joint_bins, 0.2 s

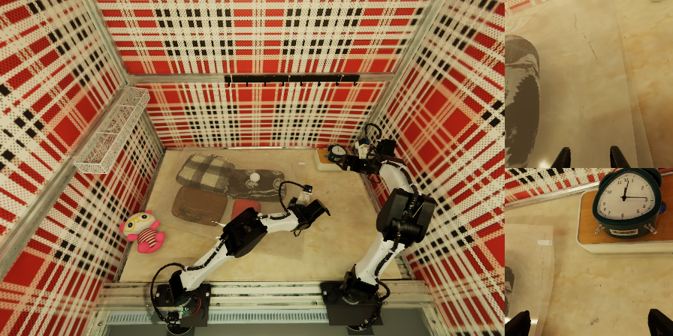R joints -19 110 91 -35 -31 -7, 491 -391 170, 64 31 -70, 7 -93 -35, 91. L joints -63 146 111 -15 -48 -27, 384 -165 34, 84 -6 -53, -20 -96 -21, 31. Camera -119 54 892, 63 -1 -77, -1 -100 0

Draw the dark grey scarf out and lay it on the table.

128 128 128 128 128 128 255 128 128 127 129 128 128 0
